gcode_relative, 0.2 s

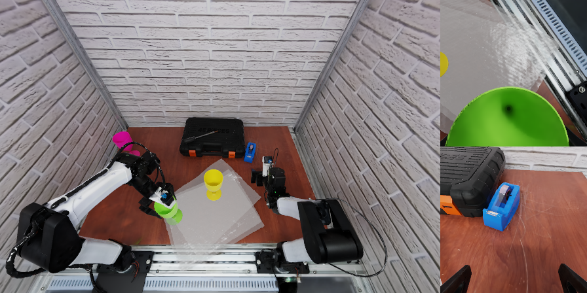R 381 -279 78, 88 6 -47, 8 -100 4, 94. L 171 150 143, -32 -49 -82, -86 50 3, 81. Camera -52 -54 805, 63 -1 -78, 0 -100 1

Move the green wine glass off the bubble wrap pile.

T2 G91 G1 X4.9 Y0.8 Z28.5 A-2.3 B-6.0 C2.4 S68.3
